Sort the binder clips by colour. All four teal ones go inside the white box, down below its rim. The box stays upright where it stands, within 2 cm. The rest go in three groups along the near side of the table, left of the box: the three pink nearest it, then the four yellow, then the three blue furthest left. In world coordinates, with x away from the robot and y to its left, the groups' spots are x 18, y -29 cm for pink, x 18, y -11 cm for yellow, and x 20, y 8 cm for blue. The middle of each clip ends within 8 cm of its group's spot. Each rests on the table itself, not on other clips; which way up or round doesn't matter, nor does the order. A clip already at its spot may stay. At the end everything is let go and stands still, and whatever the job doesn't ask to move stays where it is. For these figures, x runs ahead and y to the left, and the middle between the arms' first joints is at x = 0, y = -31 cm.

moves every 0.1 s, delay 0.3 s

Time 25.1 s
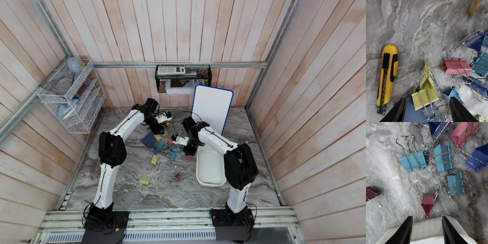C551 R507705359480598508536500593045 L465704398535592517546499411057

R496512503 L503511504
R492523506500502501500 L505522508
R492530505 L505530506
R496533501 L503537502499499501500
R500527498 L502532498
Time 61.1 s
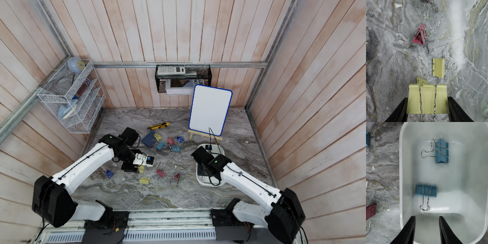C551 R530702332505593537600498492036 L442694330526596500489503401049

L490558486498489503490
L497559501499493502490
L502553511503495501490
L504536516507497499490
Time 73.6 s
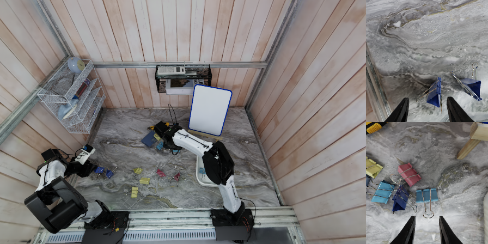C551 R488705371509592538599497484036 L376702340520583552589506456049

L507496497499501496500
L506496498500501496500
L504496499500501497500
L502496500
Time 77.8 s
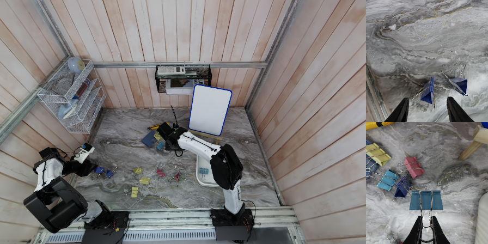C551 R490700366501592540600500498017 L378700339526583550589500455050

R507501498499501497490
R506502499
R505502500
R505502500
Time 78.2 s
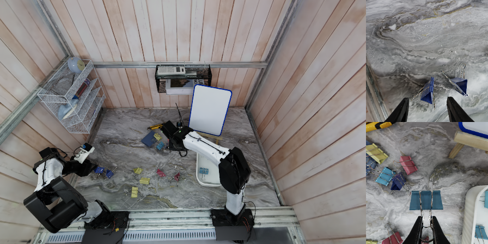C551 R495695363501592539600500498017 L378700339526583550589500455050

R504502501
R504501501
R503501501
R503501502
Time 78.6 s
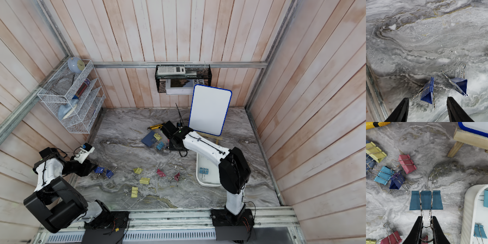C551 R495695363502592539600499498017 L378700339526583550589500455050

R502501502
R501501502
hold
hold
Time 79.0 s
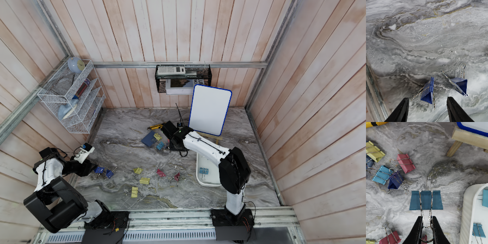C551 R496695363503592538600498498017 L378700339526583550589500455050

hold
hold
R513501491499501500490 L514501504499499500507
R526501481499503500490 L528501509499498500507
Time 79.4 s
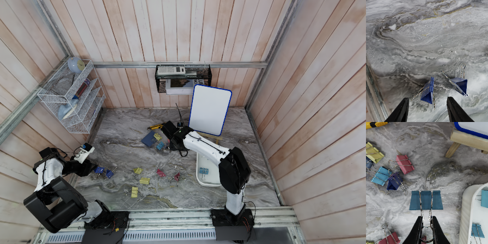C551 R496695363503592539600497497017 L378700339526583550589500455050

R545499468500507501490 L550502515498495501500
R554489462503510503490 L563503518498492501500
R558485460505514505490 L565503521498486502500
R559487461505516504490 L561504524497481502500
R560492460503516503490 L557504527497477502500
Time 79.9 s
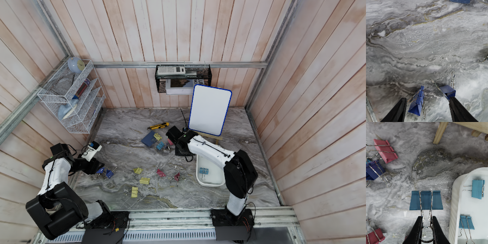C551 R504700357508593535600493496017 L386700341526584548588499453056

R561497458501516502490 L555504529497474502500
R557505461500514501490 L554504530498472502500
R551513464500512500490 L555500534500472502500
R534527476500508500490 L556494538502472502500
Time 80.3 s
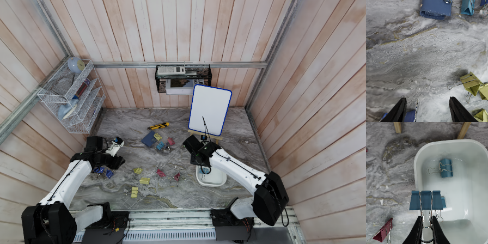C551 R526696341511592537598497480017 L416701346523587543589499455056

R520538486500505500490 L558493538503473501500
R507538496500503501490 L560494536503475501500
R499533504503502502490 L560497531502477501500
R495522508505501504490 L559499527501479501500
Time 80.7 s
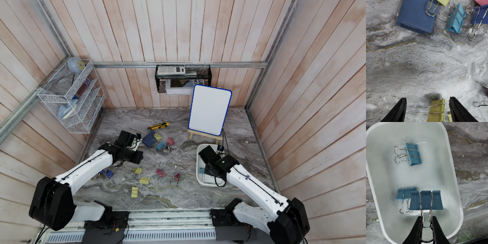C551 R542702329516592535595496469017 L438703353513591539595499469056

R494516508505501504490 L557500524500481502500
R494509507504501504490 L545501518500484502500
R495506506503500503490 L534502513500487503500
R496503504503500502517 L514502505500490503500
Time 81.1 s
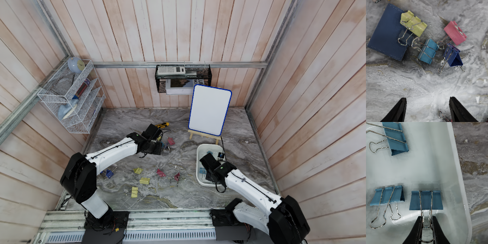C551 R545713327517593533594494467017 L462703363507592540599499484056

R497502502502500502517 L502502501500493503500
R498500502502500502515 L494502499501495504500
R498499502 L495501500501497503500
R500484499 L497500501502498503500
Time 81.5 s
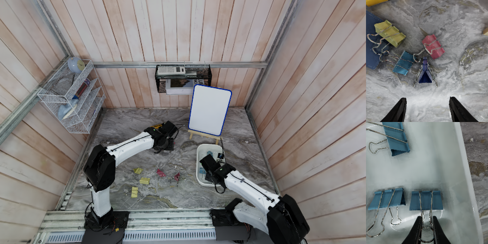C551 R544716328516592535594496467025 L475703367504592539600498493056

R501468497 L498500502502498503500
R499456500 L498500502502498502500
R497452503 L499500502
R499470500
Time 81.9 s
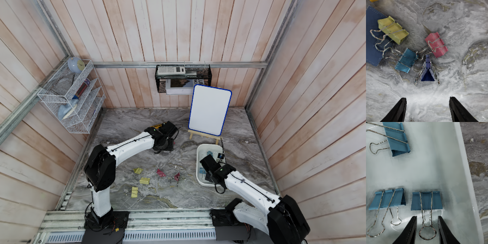C551 R544715328516592535594496467033 L474703366502592538600499495056

R502487495496501498500
R504498494496501498500
R502497496
R500495499
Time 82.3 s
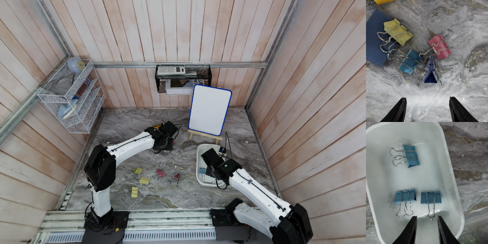C551 R543702330513591539594501467033 L473703367500592540600501498056

R499495500
R498495501
R498496502
R499497501
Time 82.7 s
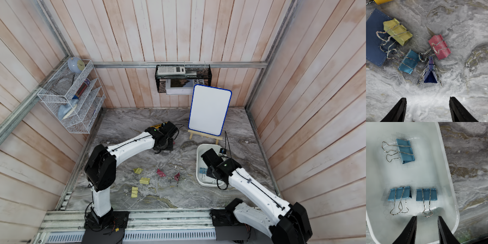C551 R544703328516592535594497467033 L473703367499592540600502498056

hold
hold
hold
L504511508500502500500
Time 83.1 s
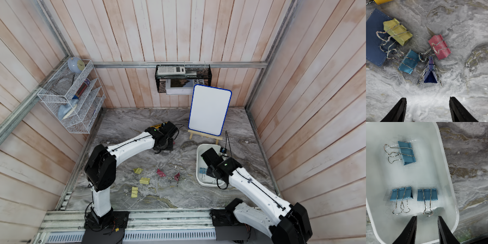C551 R544701329515592536594497466033 L473703367499592540600502498056

L507522515500504500500
L507531515500504500500
L505532511501504499500
L502524507501503498500
L498520503
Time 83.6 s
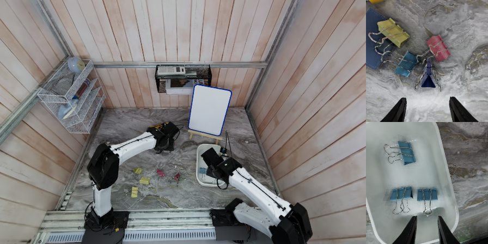C551 R544701329515592536594498466033 L475707369499592539600502496056

L497517502
L496516500
L496512499
L496509499
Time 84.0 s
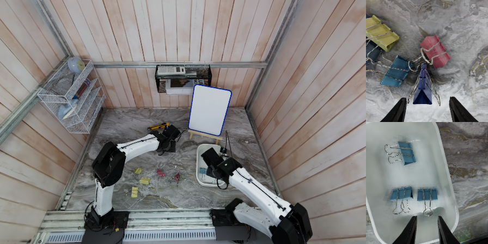C551 R544701329515592536594498466033 L476714370501591541600502494056

L495508499498501500460
L495508498498501500460
L494508498498501500462
L494508498498501500475
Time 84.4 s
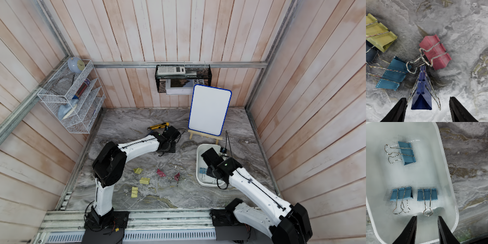C551 R544701329515592536594498466033 L477716371501591542600501494047

L494507497497501501475
L494507495497501501475
L491506492497500501490
L487505490497500501490
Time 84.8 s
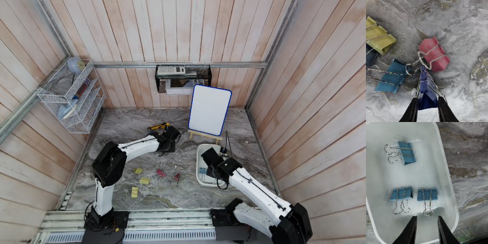C551 R544701329515592536594498466033 L477716372502590543600500494025

L486504489496500502490
L484503488495500503490
L486501489495500503490
L487499489496500503490
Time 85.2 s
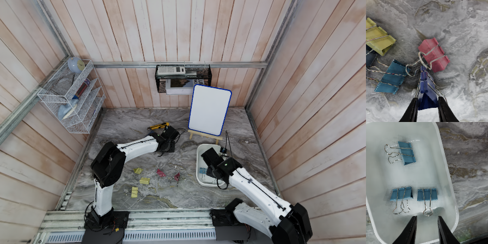C551 R544701329515592536594498466033 L477716372504590544600499493025

L488488488496499503490
L488478487496499503490
L488461487496499503490
L490445490
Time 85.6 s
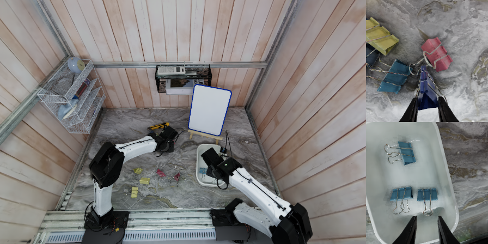C551 R544701329515592536594498466033 L475715371504590543600498493025

L490438493
L486438491503500497490
L480451485502500498490
L477462483
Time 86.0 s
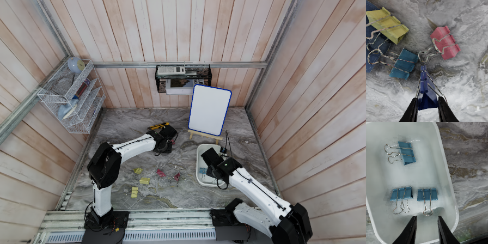C551 R544701329515592536594498466033 L472710368500593537600503493025

L483476486
L489485490
L496489495
L498489497
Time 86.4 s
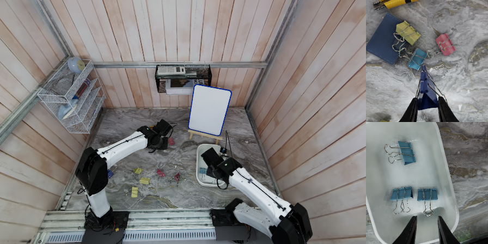C551 R544701329515592536594498466033 L467698365501592539600501494025

L498489497
L498488497
L499489498
L499490499
L500494500
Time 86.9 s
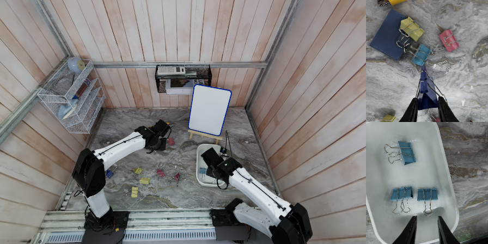C551 R544701329515592536594498466033 L465697364501592538600502493025

L501498500
hold
hold
L489495493
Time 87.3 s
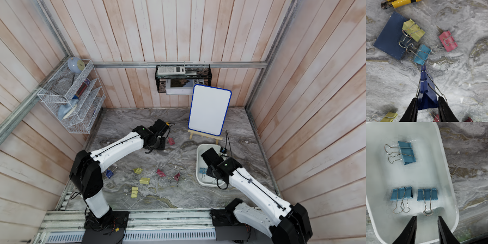C551 R544701329515592536594498466033 L465695363502592539600501493025

L477490485
L458486474
L446482469
L441487465
L441493464
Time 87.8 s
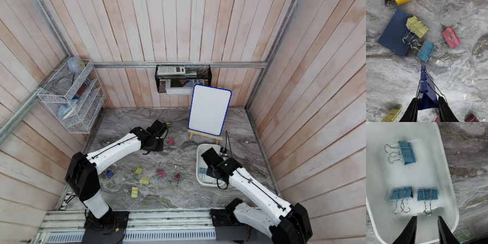C551 R544701329515592536594498466033 L461694360501592539600501493025

L442501462
L442505462498503501490
L443505461498503501490
L444505461498504501490
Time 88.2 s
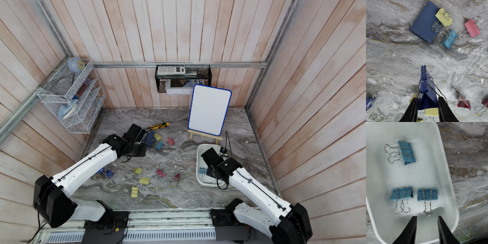C551 R544701329515592536594498466033 L440688349502591542600500496025

L445504461498505501490
L446506460497507501490
L447507460496508501490
L449507460496510500490
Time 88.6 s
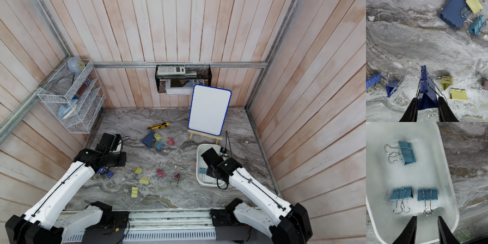C551 R544701329515592536594498466033 L419687337500590543600500500025

L453515462496512499490
L457522465497515498490
L475542479498518497490
L489557493501519497490
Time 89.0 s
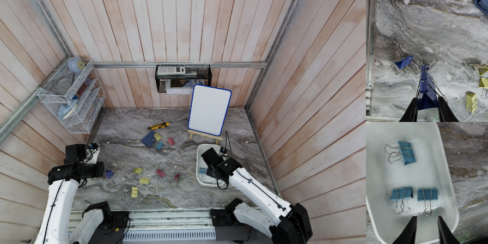C551 R544701329515592536594498466033 L395687324494590542600503508025

L502560506503518497490
L500550511506512500490
L496532514508507503490
L495522514508504503490
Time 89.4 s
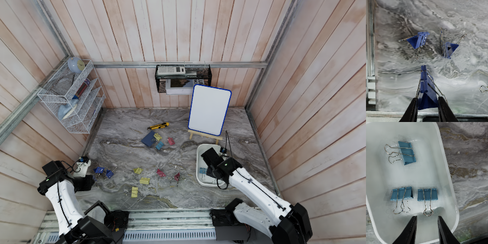C551 R544701329515592536594498466033 L385699314498593536600501504025

L496510512507502502525
L498503510506501501525
L500499508505501500522
L501500507504501499500
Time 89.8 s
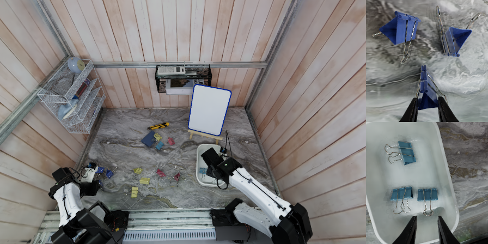C551 R544701329515592536594498466033 L386714314502593536600500495026

L505485504503501497500
L507470502503501497500
L521456513503504497500
L535451525502508497500
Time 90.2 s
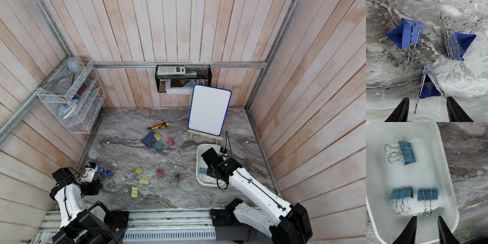C551 R544701329515592536594498466033 L385714315500592538600503495049

L553469538500512495500
L556487542497509494500
L555500545495507495524
L551500552498506498524
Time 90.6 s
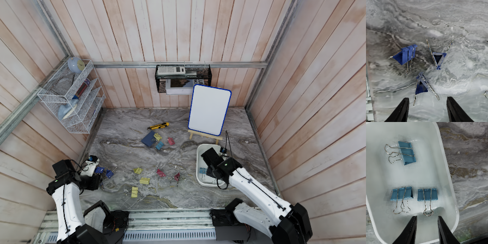C551 R544701329515592536594498466033 L392701321502590543598506483049

L551495559502508499513
L553492563505511499500
L556491564507514498500
L559493564506517498500
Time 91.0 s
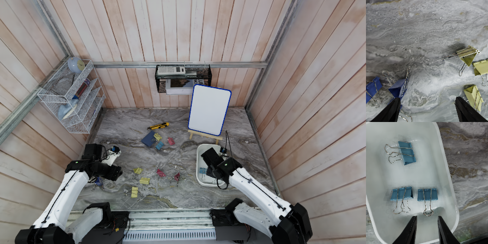C551 R544701329515592536594498466033 L413701332514594532592499461072

L561495562505519498500
L563495561505520498500
L565496558504522498500
L567498555503524497500
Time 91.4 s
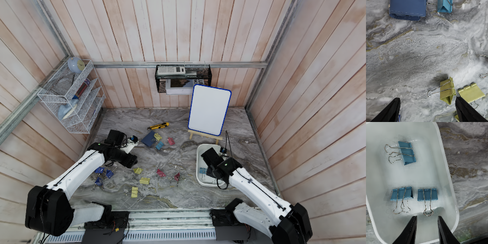C551 R544701329515592536594498466033 L430701349520593530583500445073

L568500553502524497500
L568503548500523497500
L566508544498521498500
L565512540497520499500
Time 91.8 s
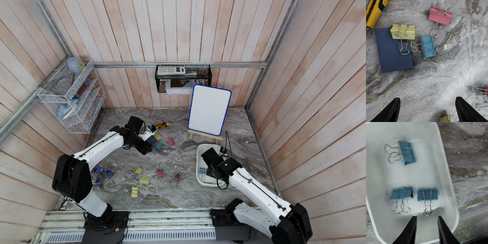C551 R544701329515592536594498466033 L450699368527592528569502428073

L554516530496516499500
L543520519495512500500
L524518504494508500500
L513514498495505500500
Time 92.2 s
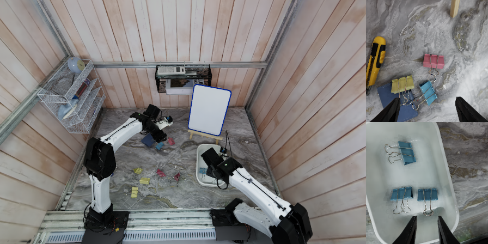C551 R544701329515592536594498466033 L471699386533591526553504416073

L507512494495503499500
L507510496496502499500
L508509498497502498500
L508509499497502498500
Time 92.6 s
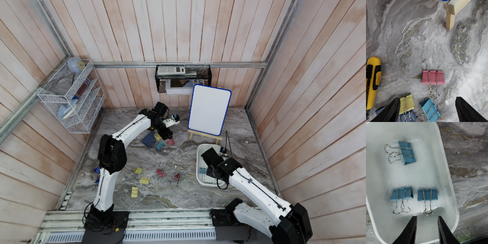C551 R544701329515592536594498466033 L477701389534592522547503412073

L507509499498502499500
L505507499
L503504498
L502500499
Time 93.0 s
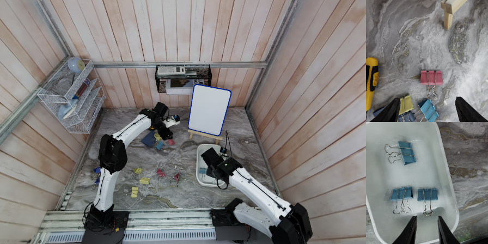C551 R544701329515592536594498466033 L478702389535592520547501412073

hold
hold
hold
L502511502500499500500
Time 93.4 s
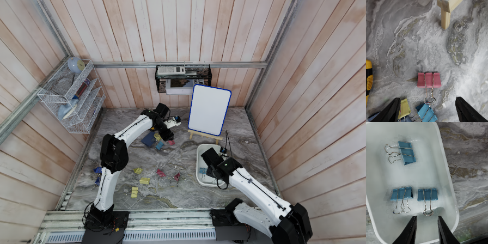C551 R544701329515592536594498466033 L479704389535592518546500411073

L504523502500498500500
L504536502
L503546501
L501543501
L500535503
L500524503502497499500
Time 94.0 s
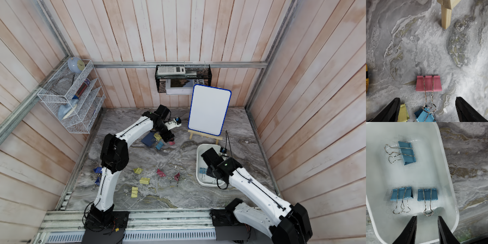C551 R544701329515592536594498466033 L480709388535592518545500411073

L500518504502497499500
L500514503502497499500
L499513502
L498511500500498500460
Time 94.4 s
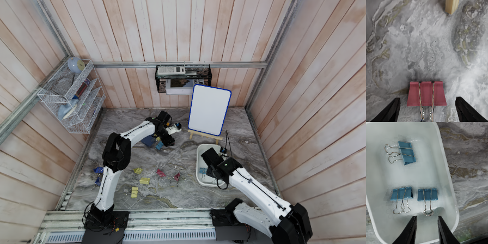C551 R544701329515592536594498466033 L480719388535592517545499411073

L498508500500498500460
L498507500500498500460
L498507500500498500460
L497507499499498500460
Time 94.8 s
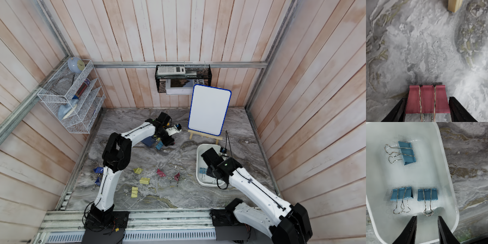C551 R544701329515592536594498466033 L480721388536592518545500411052

L497506499499498501460
L496505504
L496504509
L496502513
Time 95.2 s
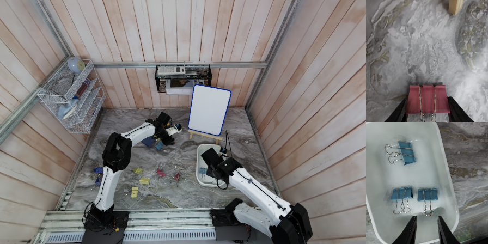C551 R544701329515592536594498466033 L480721388536591519545500411049

L497501514
L494500508
L492498504
L491487500
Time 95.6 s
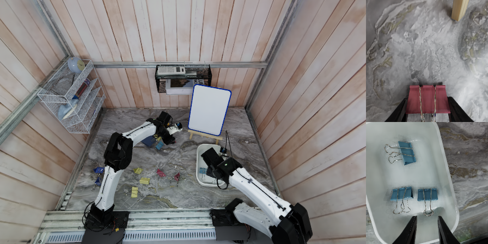C551 R544701329515592536594498466033 L482721391537591519545500411049

L491476499
L491460499
L492447500
L491443493
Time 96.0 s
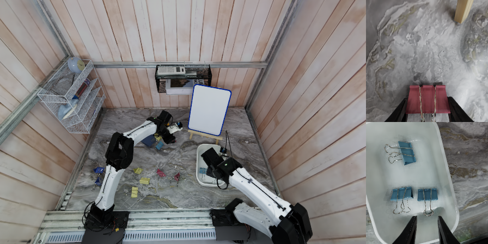C551 R544701329515592536594498466033 L482721391536592518546499411049

L490444486
L488452477
L490458473503499500490
L491469480
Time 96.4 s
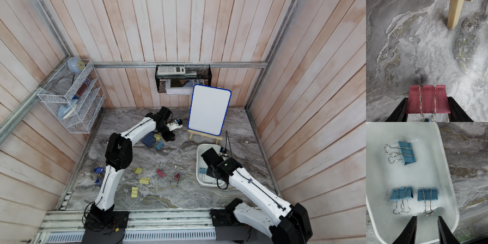C551 R544701329515592536594498466033 L481712390535592516546498411049

L495477491503499500490
L498481499504499500490
L497484500503499500490
L497484500503499500490
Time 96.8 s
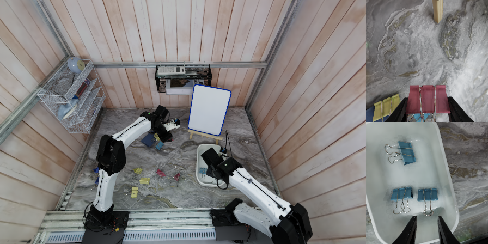C551 R544701329515592536594498466033 L478705384535592515546497411049

L498484500503499500490
L498484500503499500490
L498486500
L499491500
L500497500
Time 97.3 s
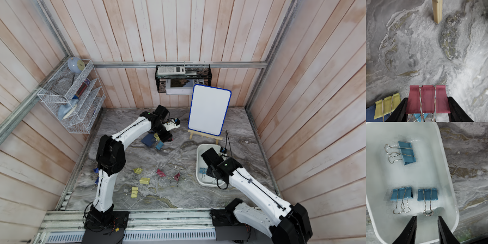C551 R544701329515592536594498466033 L478703383535592517546498411049

hold
L501502500
L501502500
L501502501
